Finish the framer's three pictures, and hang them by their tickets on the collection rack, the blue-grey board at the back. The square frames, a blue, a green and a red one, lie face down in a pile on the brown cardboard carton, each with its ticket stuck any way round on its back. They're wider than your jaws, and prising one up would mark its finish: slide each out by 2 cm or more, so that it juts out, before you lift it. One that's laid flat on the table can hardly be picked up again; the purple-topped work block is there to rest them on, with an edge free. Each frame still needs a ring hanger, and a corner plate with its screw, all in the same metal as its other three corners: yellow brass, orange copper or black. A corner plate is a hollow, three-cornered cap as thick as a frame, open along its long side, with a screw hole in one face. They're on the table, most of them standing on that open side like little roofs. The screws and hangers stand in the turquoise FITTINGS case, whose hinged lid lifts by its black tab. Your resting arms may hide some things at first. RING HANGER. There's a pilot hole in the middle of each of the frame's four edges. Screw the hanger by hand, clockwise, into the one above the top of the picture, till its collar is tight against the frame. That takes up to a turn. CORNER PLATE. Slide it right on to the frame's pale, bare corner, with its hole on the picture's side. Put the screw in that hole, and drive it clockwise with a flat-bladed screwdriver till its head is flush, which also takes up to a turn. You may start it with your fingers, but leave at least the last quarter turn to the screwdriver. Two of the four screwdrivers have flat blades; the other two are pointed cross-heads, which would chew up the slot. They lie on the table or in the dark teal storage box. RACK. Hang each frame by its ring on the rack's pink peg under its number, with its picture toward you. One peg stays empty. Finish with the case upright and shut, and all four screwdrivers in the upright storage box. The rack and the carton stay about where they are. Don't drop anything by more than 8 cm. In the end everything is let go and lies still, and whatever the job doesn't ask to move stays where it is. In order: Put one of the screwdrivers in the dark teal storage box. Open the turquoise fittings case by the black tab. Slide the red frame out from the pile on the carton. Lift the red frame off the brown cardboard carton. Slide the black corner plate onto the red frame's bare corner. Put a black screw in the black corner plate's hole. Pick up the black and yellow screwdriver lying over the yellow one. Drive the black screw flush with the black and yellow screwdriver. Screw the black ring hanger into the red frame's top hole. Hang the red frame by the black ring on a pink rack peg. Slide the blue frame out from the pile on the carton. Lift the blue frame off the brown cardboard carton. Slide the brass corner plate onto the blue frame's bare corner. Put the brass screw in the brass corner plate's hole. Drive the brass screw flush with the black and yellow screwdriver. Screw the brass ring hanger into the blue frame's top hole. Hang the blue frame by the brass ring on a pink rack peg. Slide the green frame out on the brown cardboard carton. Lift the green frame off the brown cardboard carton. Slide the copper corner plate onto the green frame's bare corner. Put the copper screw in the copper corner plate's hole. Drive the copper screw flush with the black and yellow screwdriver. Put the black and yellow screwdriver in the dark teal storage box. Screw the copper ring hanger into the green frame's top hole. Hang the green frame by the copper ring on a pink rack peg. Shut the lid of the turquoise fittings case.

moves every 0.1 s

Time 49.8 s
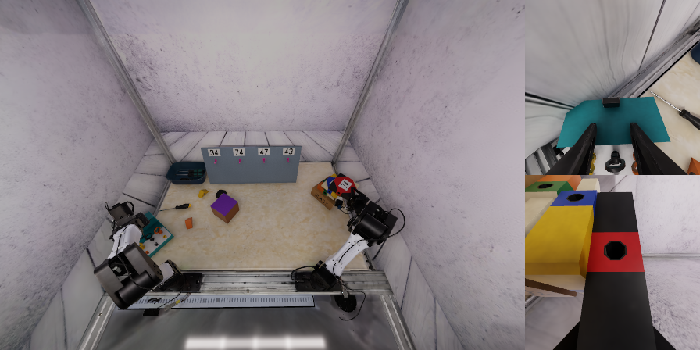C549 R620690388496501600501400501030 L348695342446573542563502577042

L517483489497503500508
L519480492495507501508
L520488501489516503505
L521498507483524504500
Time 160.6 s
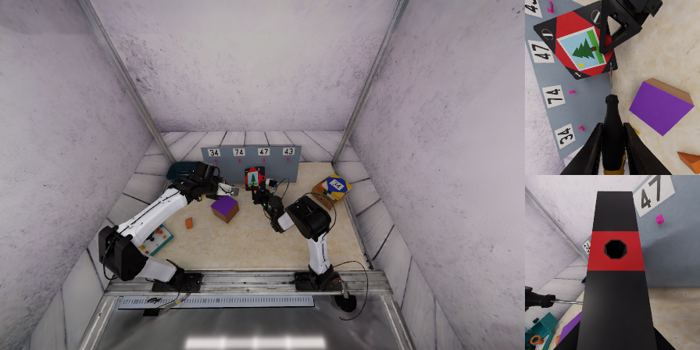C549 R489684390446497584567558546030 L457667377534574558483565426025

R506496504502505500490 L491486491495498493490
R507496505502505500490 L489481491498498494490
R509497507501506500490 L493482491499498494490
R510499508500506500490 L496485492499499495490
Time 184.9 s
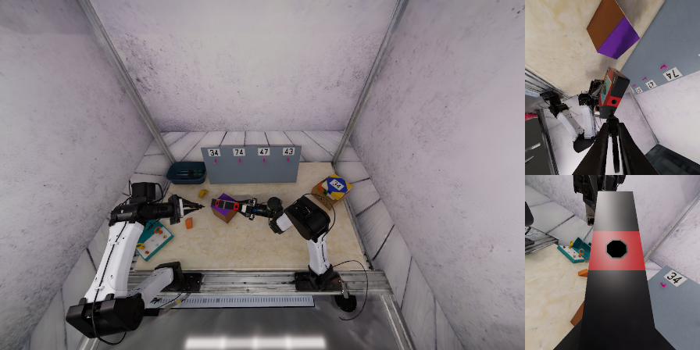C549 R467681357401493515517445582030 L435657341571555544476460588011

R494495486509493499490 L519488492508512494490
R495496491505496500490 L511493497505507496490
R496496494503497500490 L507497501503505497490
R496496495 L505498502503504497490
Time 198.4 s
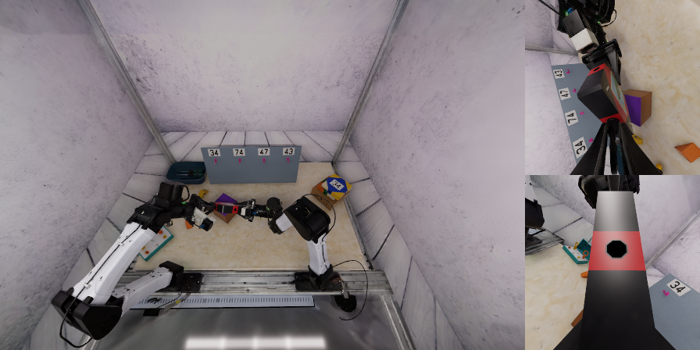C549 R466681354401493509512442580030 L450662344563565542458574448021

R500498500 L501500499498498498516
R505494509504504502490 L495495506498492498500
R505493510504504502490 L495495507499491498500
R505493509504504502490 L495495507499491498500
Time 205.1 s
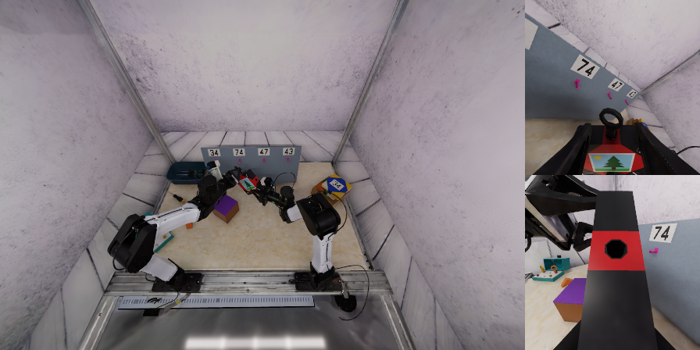C549 R488681384412499547547506588030 L469657394546508588565429473056

L502503508
L503505508
L504504509
L504502508
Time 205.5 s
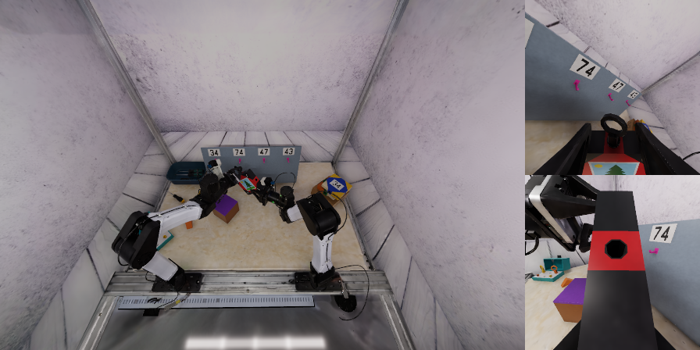C549 R488681384412499547547506588030 L470658396546509588565429473056

L502501505
L501501502
hold
hold
L501498500503505498500
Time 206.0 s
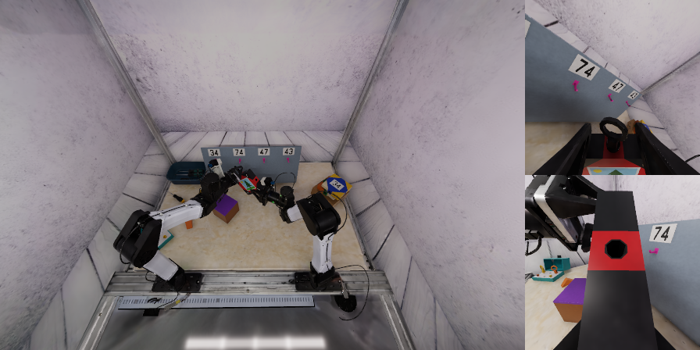C549 R488681384412499547547506588030 L470658397546508588565429473056

L502495499507509496500
L502495498510512495500
L502498496511513494500
L502504495508511496500
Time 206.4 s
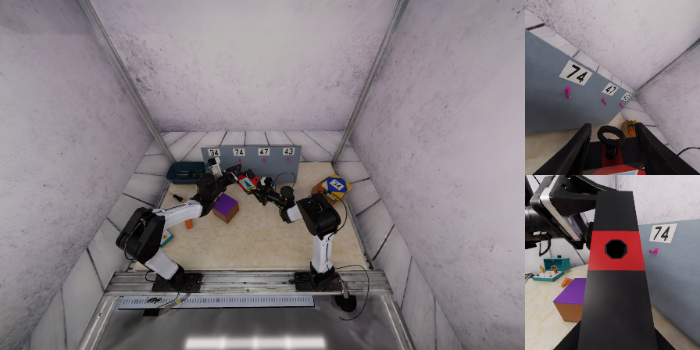C549 R488681384412499547547506588030 L469656399553498585558428462056

L502507495506509497500
L502504495504507498500
L502504495502505499500
L501505495500503500500
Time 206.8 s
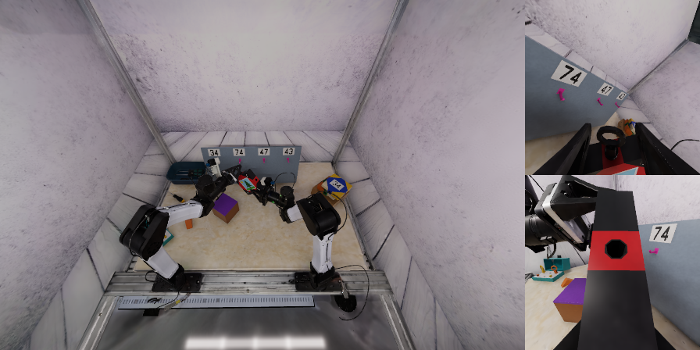C549 R488681384412499547547506588030 L470655398558493581554429455056

L501507496
L500508497
L500509497
L500508497
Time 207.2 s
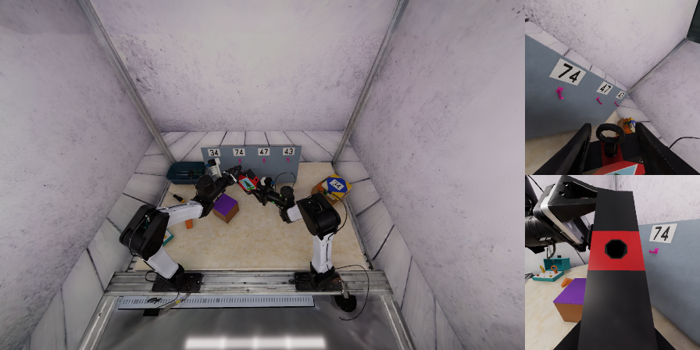C549 R488681384412499547547506588030 L470656398559493581554429455056

L499505498
L499502499
hold
hold
hold
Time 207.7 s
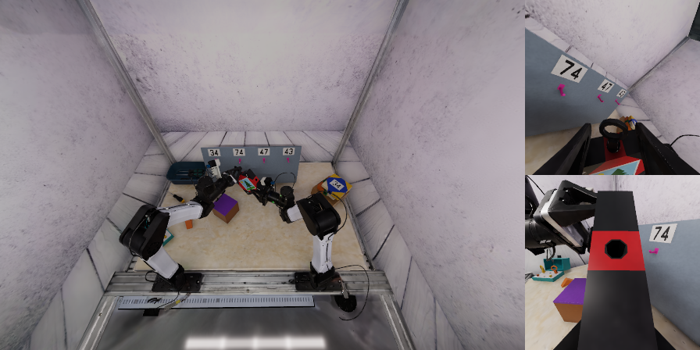C549 R488681384412499547547506588030 L470657397559494580554429455056

L500499500501500500460
L500499500501500500460
L500499500500500500462
L500499500500500500468
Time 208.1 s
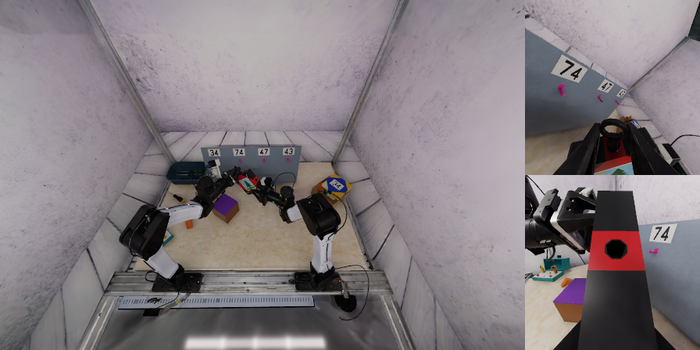C549 R488681384412498547547506588030 L470657397559494580554429455033

L500499500500500500468
L500499500500500500468
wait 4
R500501500500500500521
R500501500500500500521
R500501500500500500519
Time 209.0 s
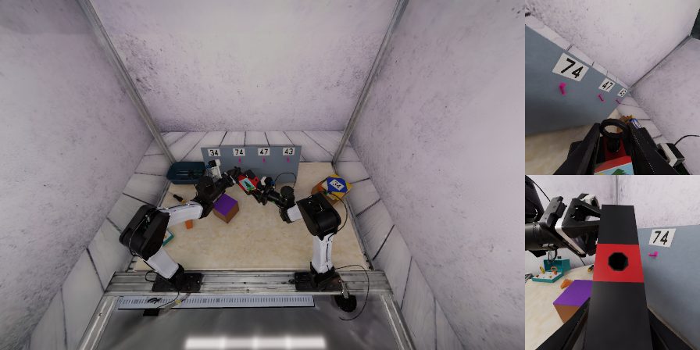C549 R488679384412496547547504588049 L470658397559496581554428456033

R500506501 L500496500
R499510501496500499500 L500495500
R499510501496500499500 L499495500
R514510493496499499515 L500495500
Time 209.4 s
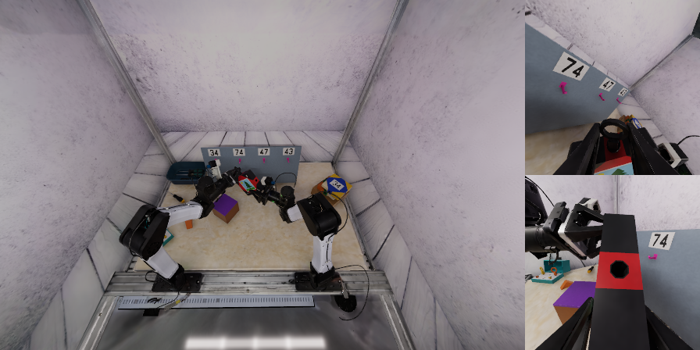C549 R488678383412496547546504588053 L470659397559496581554428456033

R529510485497499499515 L500495500
R536509481497499499508 L500495500
R535499483500500500500 L500495500
R519491489503499501500 L500495500
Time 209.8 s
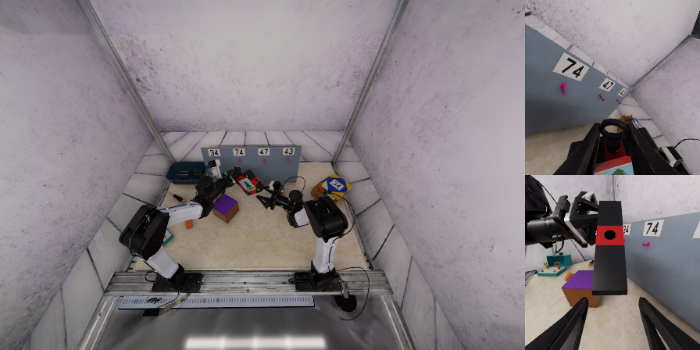C549 R499682379412500548548508587064 L470658397559495581554428456033

R508492493503498501500 L500496500
R501495496 L500497500
R500498498 L500497500
R501499499
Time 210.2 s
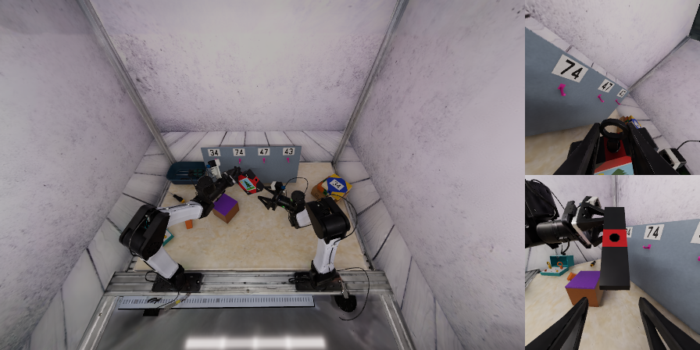C549 R499681378411498546546506588064 L470658397559494581554429455033

hold
hold
hold
hold
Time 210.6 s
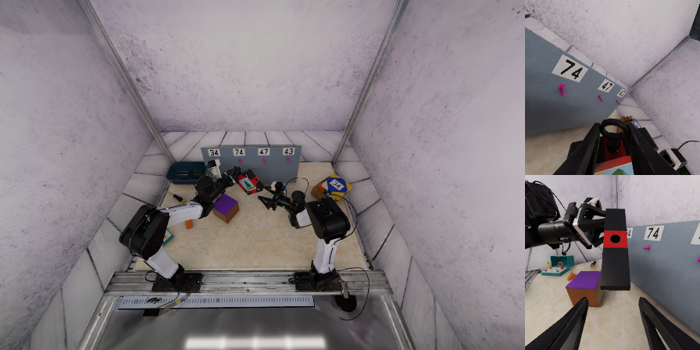C549 R500681377411498546546506589064 L470658397559494581554429455033

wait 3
L489504504502492508490
L479508508503483517490
L477514515506474531490
L477517520507468542490
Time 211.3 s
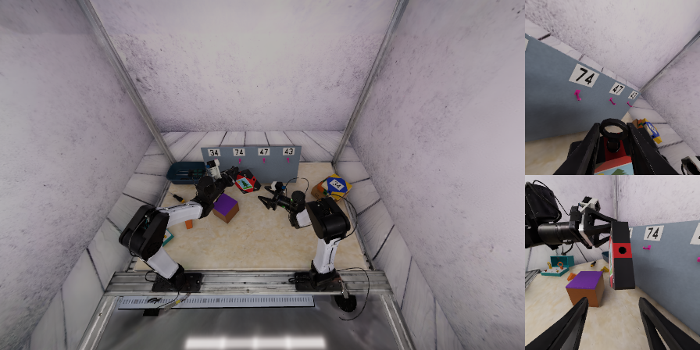C549 R500681377411498546546506589064 L465660400548500588571441461033

L489525521507470549490
L500533522506474553490
L508553522500482547490
L511570520494488541490
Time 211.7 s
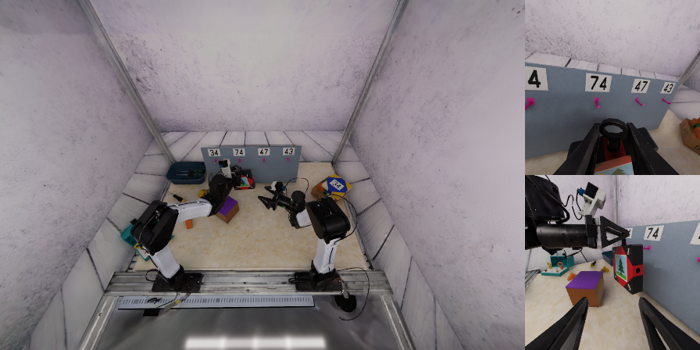C549 R500681377411498546546506589064 L468667406527508596595479475033

L503554523494492528490
L498529527497494517490
L496506520500495508490
L496497512501496504490
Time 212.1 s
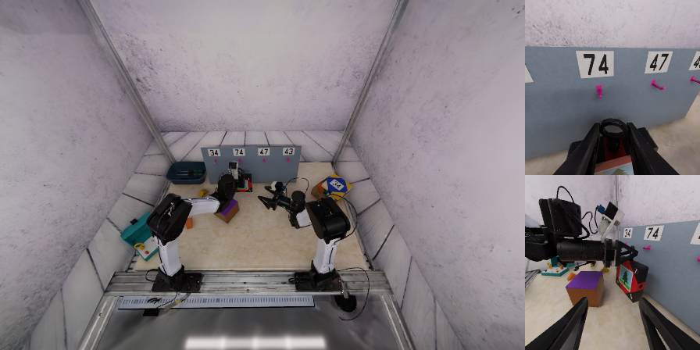C549 R500681377411498546546506589064 L469676413522515596598494479033

L496502504500497504490
L497508501498498504490
L497508501498498504490
L498508501498498503490
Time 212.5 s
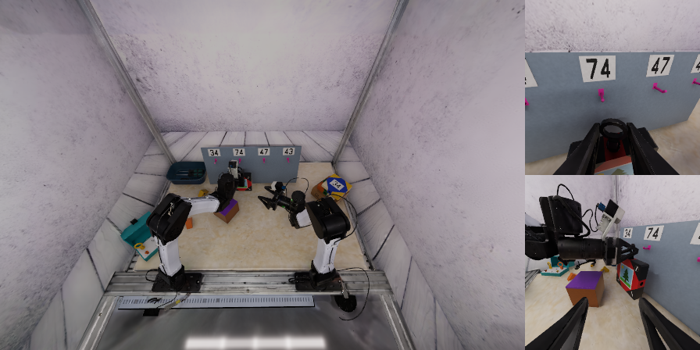C549 R500681377411498546546506589064 L469676413521514597598496480033

L498508501498498503490
L499507501
L500506501
L501504500
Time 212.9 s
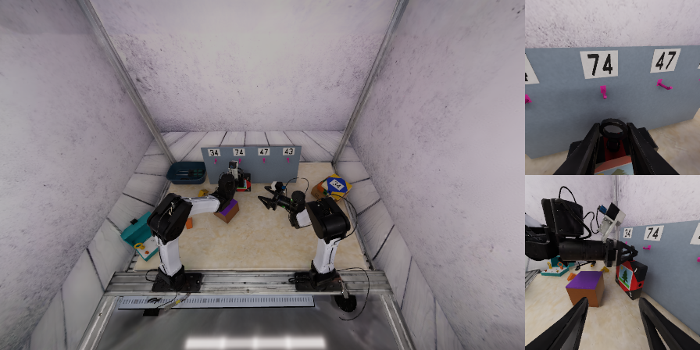C549 R500681377411498546546506589064 L468678413519516597598498481033

hold
hold
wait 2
L500498508
L499498516
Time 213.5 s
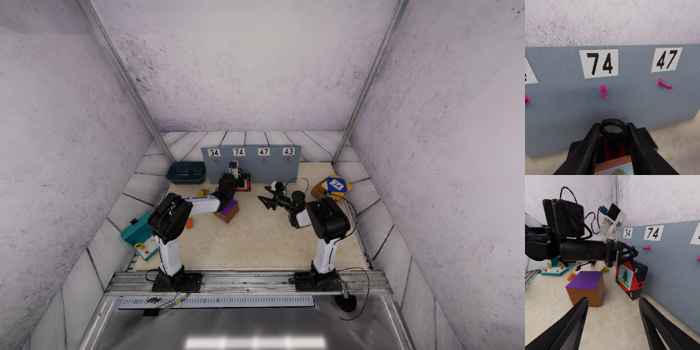C549 R500681377411498546546506589064 L469677415518516597598498482033

L500498514
L498501515
L498503513
L500503514
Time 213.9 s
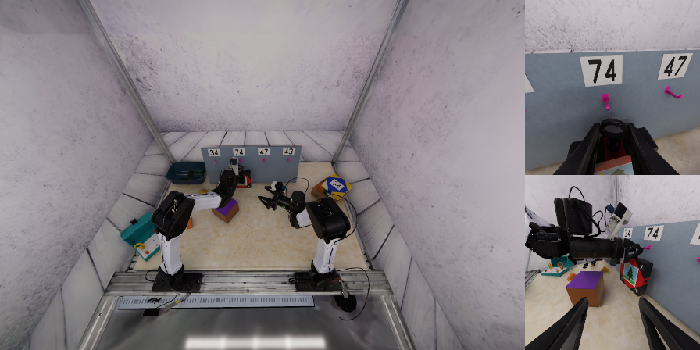C549 R500681377411498546546506589064 L468676420517515597599498483033

L500503510
L500502508
L499501508499501500490
L499501509
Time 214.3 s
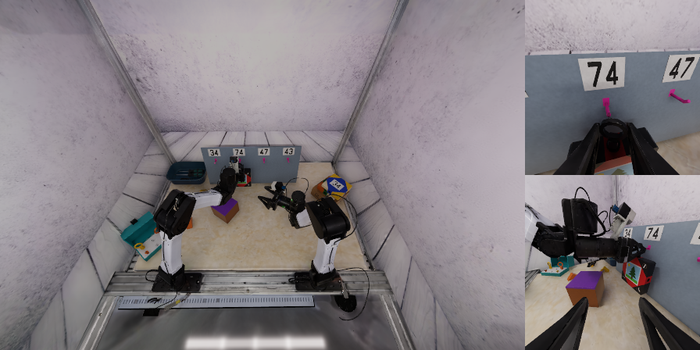C549 R500681377411498546546506589064 L468676423517515597599498483033

L499501509
L499501508500501499490
L499502505
L499502503
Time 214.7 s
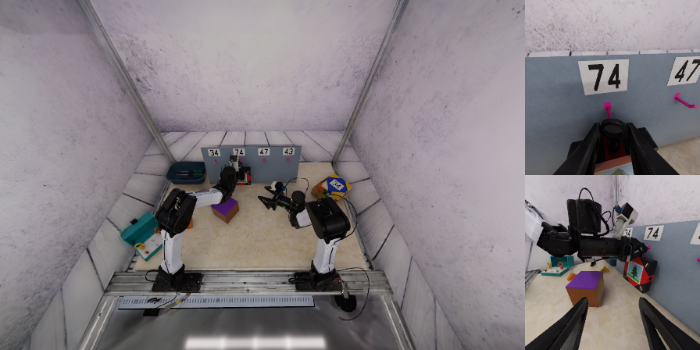C549 R500681377411498546546506589064 L468676425517515597599497484033

hold
hold
hold
L500500503
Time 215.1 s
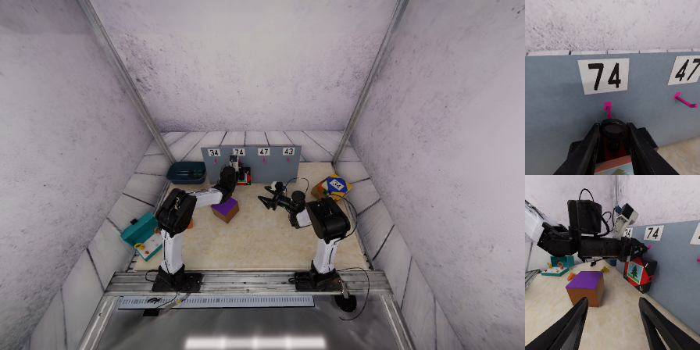C549 R500681377411498546546506589064 L467677425517516597599497483033

L500500505
L500500507
L500500507500500499490
L500501506
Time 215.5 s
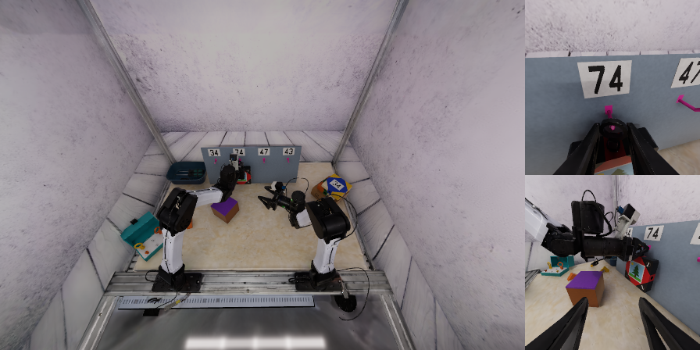C549 R500681377411498546546506589064 L467676427517515597599497483033

L500501506500499499490
L500502504
L500502502
L499502501
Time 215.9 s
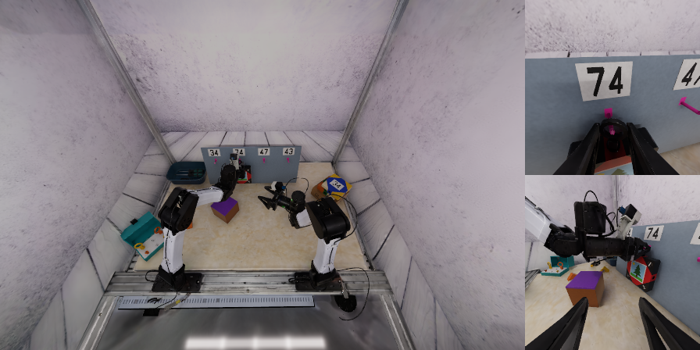C549 R500681377411498546546506589064 L468677428517514597599497483033

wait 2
L499501504
L499500507
L499501507
L499502506
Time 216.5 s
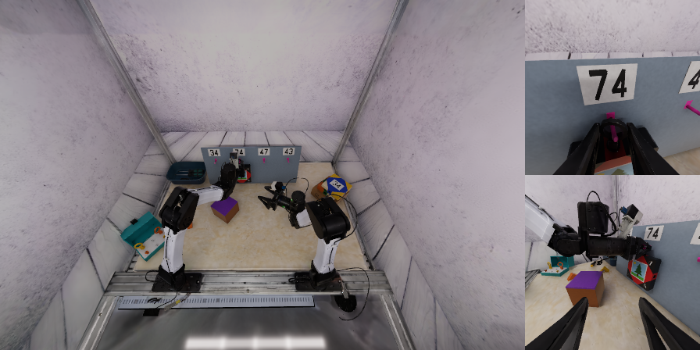C549 R500681377411498546546506589064 L467677430516514598599497484033

L500503505500500500490
L500506503
L499508502
L499510501
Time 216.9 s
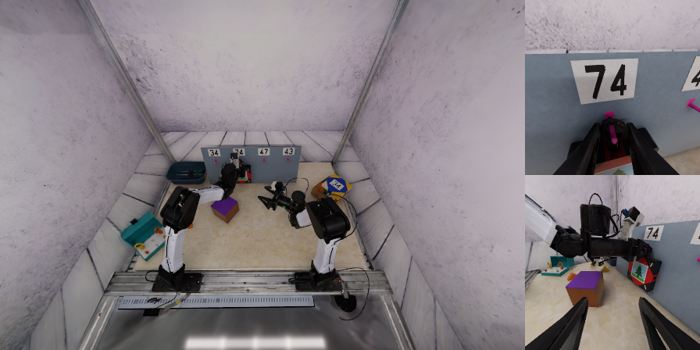C549 R500681377411498546546506589064 L468679431517516597599497483033

L499507501
L499502500
L498498500
L498497500
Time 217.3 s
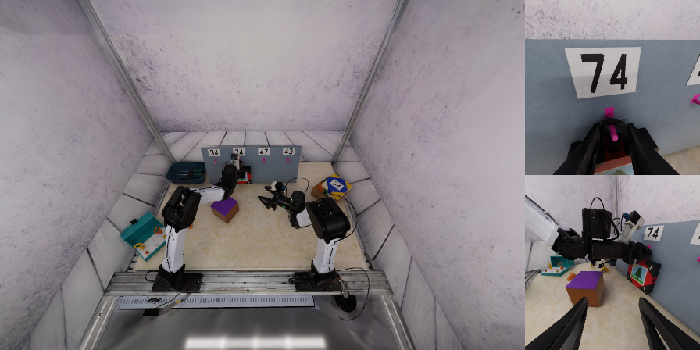C549 R500681377411498546546506589064 L468681431517517597599497483033

L498497500
L498497500
L498497500
L498497499
L499497500
L499497500
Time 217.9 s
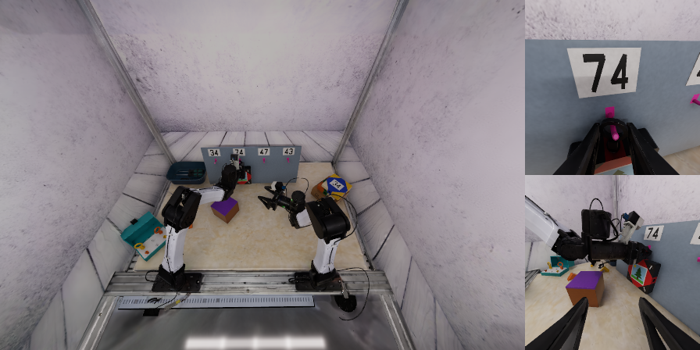C549 R500681377411498546546506589064 L467681431517516597599497483033

L499497500
L499498500
L500498500
L500498500
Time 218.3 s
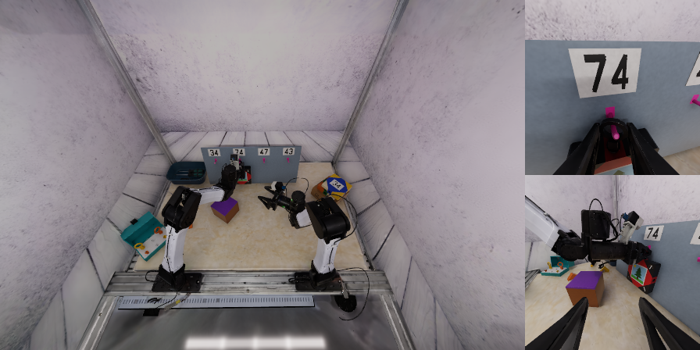C549 R500681377411498546546506589064 L467680431517515597599497483033

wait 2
L500499500500500500523
L500499500500500500523
L500499500500500500521
L501507499496501502500
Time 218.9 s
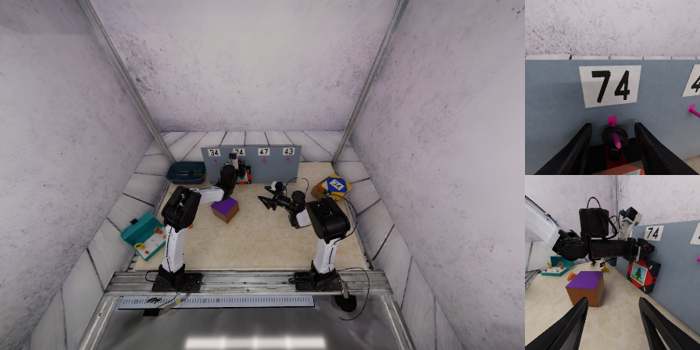C549 R500681377411498546546506589064 L467677432517509598599495484054

L502512498494501503500
L502513498494501503500
L502511498495501503500
L502507488496500502500
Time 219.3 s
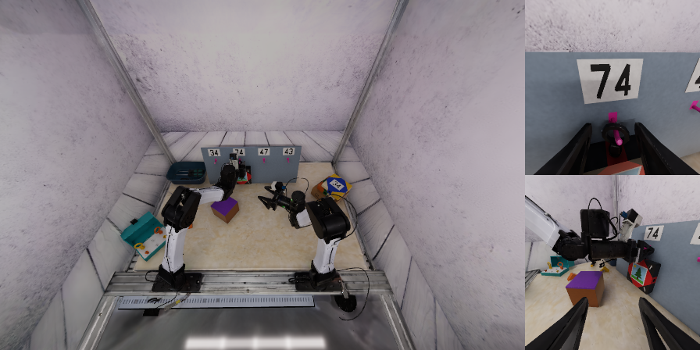C549 R500681377411498546546506589064 L467679431517512598599496484055

L502502477
L501498467
L501490461
L502484465
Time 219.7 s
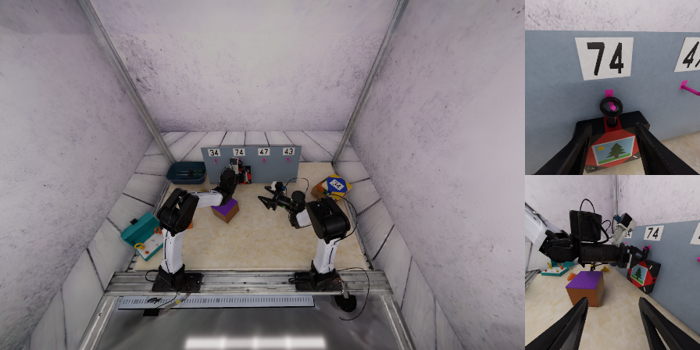C549 R500681377411498546546506589064 L467682422517518597599498483055

L501483470503499498500
L499486482503499498500
L498491489503499498500
L498492495503499498500
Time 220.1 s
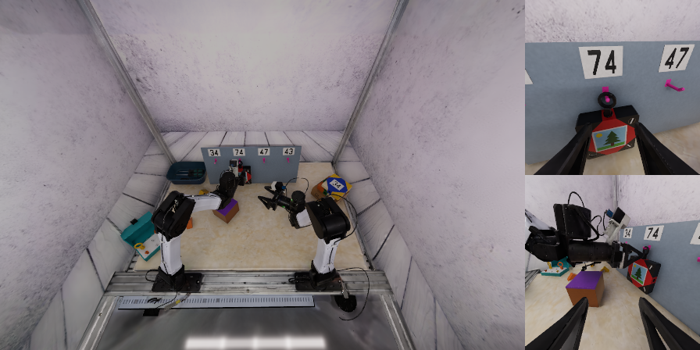C549 R500681377411498546546506589064 L467679417517517597598498483055

L498493495502499498500
L498492496502499498500
L498493496502499498500
L499493496502499498500
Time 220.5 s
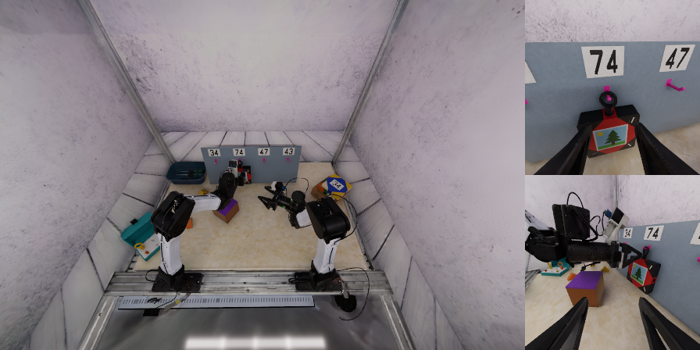C549 R500681377411498546546506589064 L467679417517516597599498483055

L500493497
L501495498
L501498500
hold
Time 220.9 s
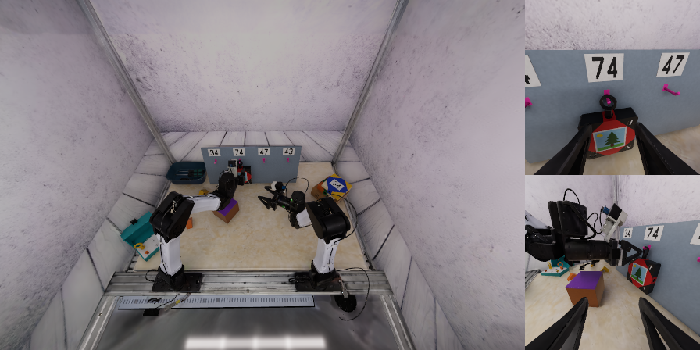C549 R500681377411498546546506589064 L467677416517514598599496484055

L500503500
L500503500
L500502500
L500502500
L500502500
L500502500
L500502500
L500502500
R509503515491506500460 L500502500
R518507530483513501460 L500502500
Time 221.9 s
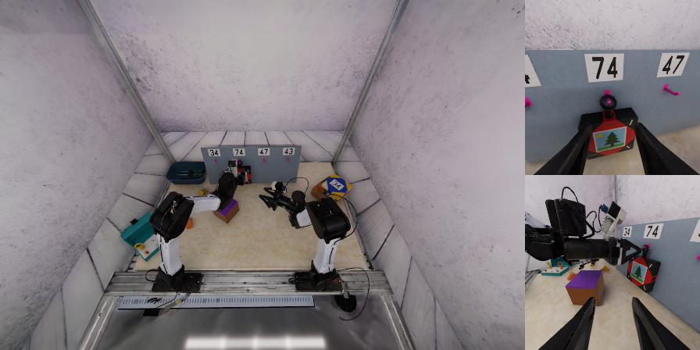C549 R501682378412500548548510587035 L467677416516514598599496484055

R534511545471521501460 L500502500
R546508555464528502475 L500502500
R557507551460531502486 L500502500
R561510543458533502500
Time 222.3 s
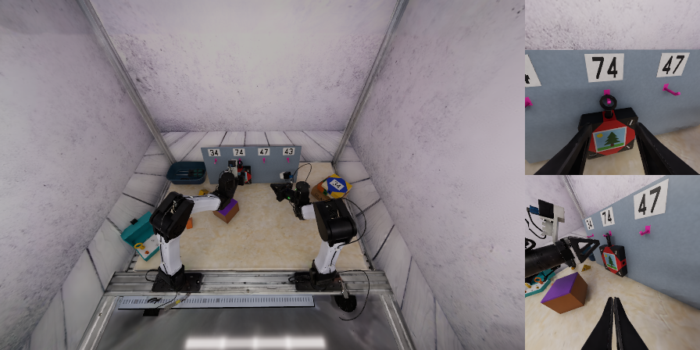C549 R515685394427518566567535565000 L467677416516514598599496484055

R563513531458533501500 L500502500
R564514523458533501500
R566510517461534499500
R568505513463535498500
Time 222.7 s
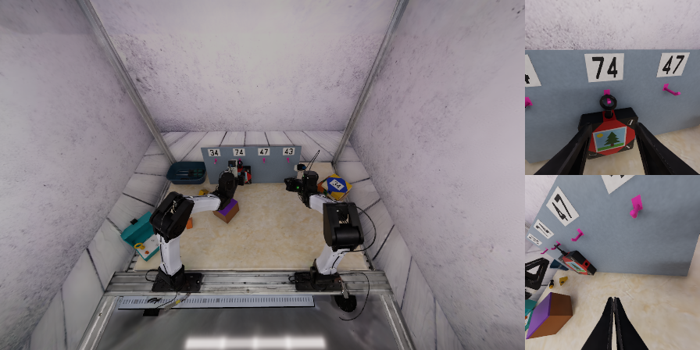C549 R535688404452545575582553521000 L467677416516514598599496484055

R570502509465536495500
R572500505466537493500
R575500504468538489500
R577506504468538487500
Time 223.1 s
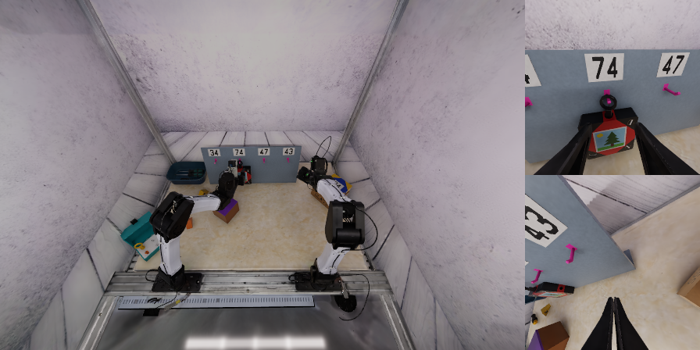C549 R556683411482567572585547477000 L467677416516514598599496484055

R575513501469537484500
R574513497470536482500
R570510495473533480500
R567506495476531479500
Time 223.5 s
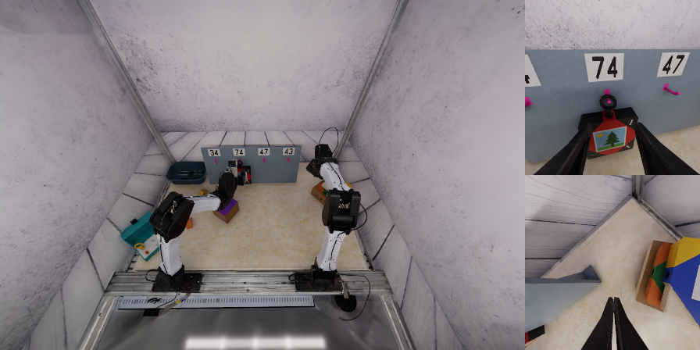C549 R577684417515583554577524441000 L467677416516514598599496484055

R559504494480526480500
R552503492483523482500
R540502492488517486500
R530500494492513490500
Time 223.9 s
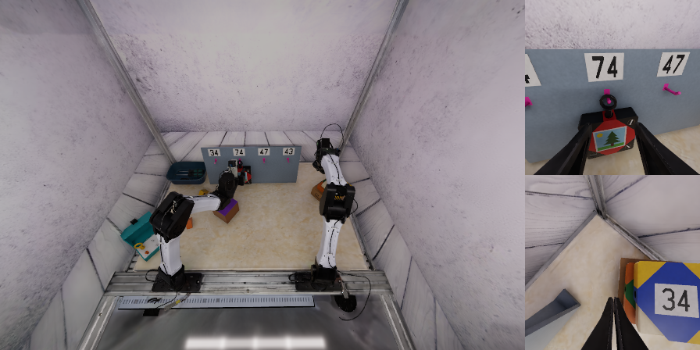C549 R591685419536585538566505425000 L467677416516514598599496484055

R519499493495508493500
R511498495497505495500
R507498495498503496500
R505498497498503497500
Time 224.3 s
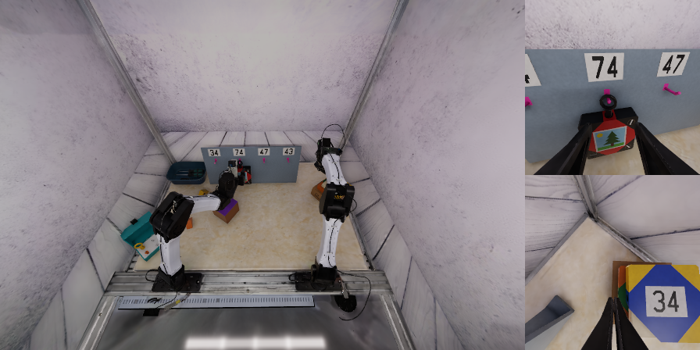C549 R594686418540585534563501422000 L467677416516514598599496484055

R505498498499503497500
R504498498499502497500
R503498499
R502499500
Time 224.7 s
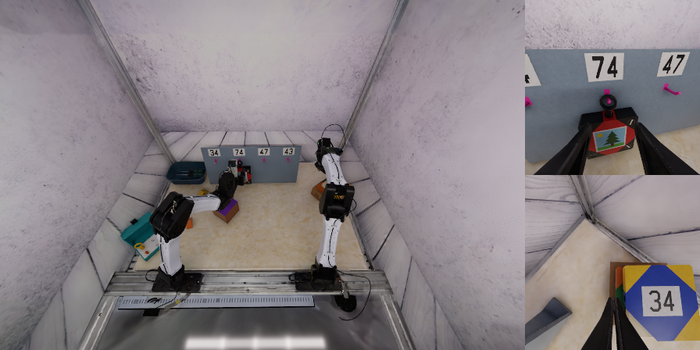C549 R595685417543584533562499421000 L467677416516514598599496484055

hold
hold
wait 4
R498507500
R496513500501499500500
